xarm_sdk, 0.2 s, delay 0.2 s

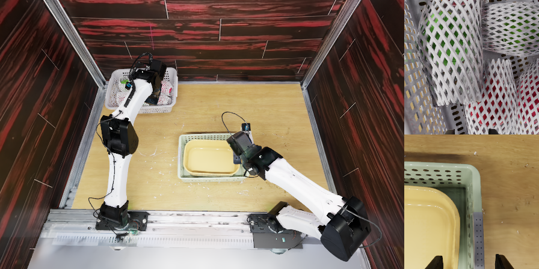R 256 -183 147, 60 -6 -80, 1 -100 8, 39. L 539 235 129, 38 32 -87, 92 -20 33, 23. Camera -102 -33 916, 49 2 -87, 2 -100 -2
right.set_servo_cartesian([255.8, -183.0, 147.5, 174.0, -36.8, 4.0])
right.set_gripper_position(376)
left.set_servo_cartesian([538.7, 235.4, 129.3, 159.2, -21.6, 85.5])
left.set_gripper_position(221)

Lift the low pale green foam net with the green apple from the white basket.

right.set_servo_cartesian([256.0, -182.9, 147.7, 174.1, -36.8, 3.9])
right.set_gripper_position(382)
left.set_servo_cartesian([546.2, 222.9, 127.6, 156.8, -20.1, 85.5])
left.set_gripper_position(225)
